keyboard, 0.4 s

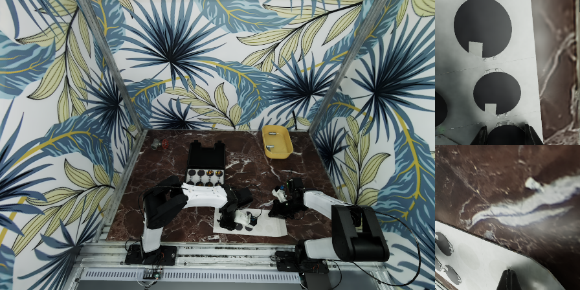R 256 856 320, -50 86 4, 86 50 -5, 0. L 65 853 271, 12 98 -13, -23 -10 -97, 32. Camera 870, 0 75 66, 100 -1 0

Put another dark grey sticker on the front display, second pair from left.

L> r27 w2 k5 q3 j1 x5
